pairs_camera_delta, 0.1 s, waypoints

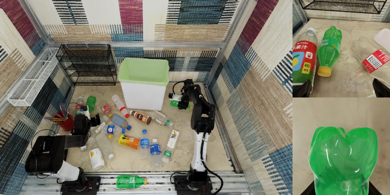R 262 53 1077, -10 44 89, 34 -83 44, 61. L -373 121 967, -9 -44 90, 99 -10 5, 93. Camera 914, 0 -61 -79

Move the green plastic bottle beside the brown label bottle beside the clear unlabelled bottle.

R: position x=+12 y=+5 z=-75 rotation rx=-4.0 ry=-6.4 rz=+7.3 grip=-31
